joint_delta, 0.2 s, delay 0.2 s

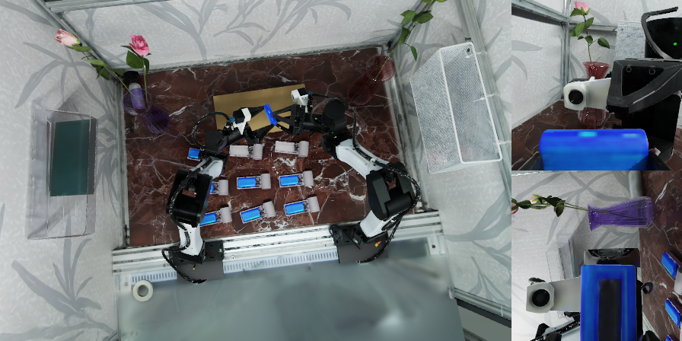R joints 17 109 61 41 -59 89, 413 -29 215, 24 97 -7, -11 -5 -99, 55. L joints -21 122 59 76 49 -17, 424 4 207, 32 -94 15, -95 -30 11, 68. Camera 108 72 1103, 16 -2 -99, -11 -99 0

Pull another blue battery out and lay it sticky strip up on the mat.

R509522520497511501499 L500500500500500500487
